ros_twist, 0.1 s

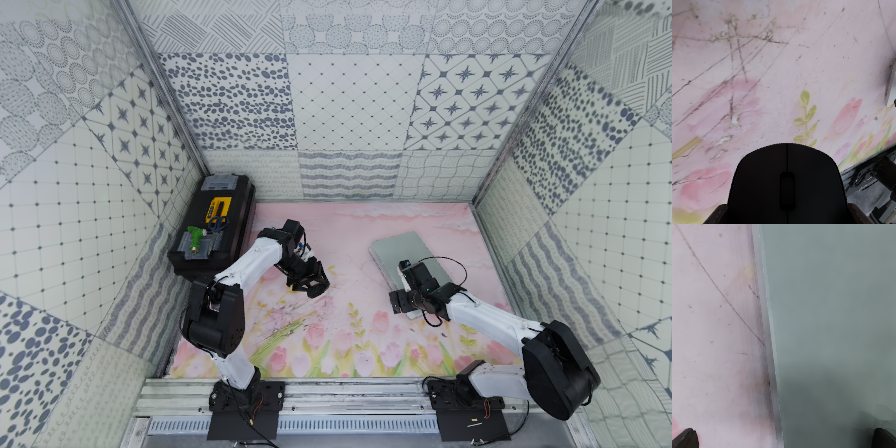R 267 -171 54, 43 12 -90, 26 -97 -1, 91. L 280 113 120, -14 -56 -82, 14 -83 54, 56. Camera -105 61 907, 63 -1 -78, -1 -100 0

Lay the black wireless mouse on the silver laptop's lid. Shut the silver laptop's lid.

right_twist: {linear: {x: 0.004, y: 0.008, z: -0.072}, angular: {x: -0.04, y: 0.04, z: -0.02}}
right_gripper: {position: 0.091}
left_twist: {linear: {x: -0.012, y: -0.069, z: -0.001}, angular: {x: -0.19, y: 0.57, z: 0.29}}
left_gripper: {position: 0.015}
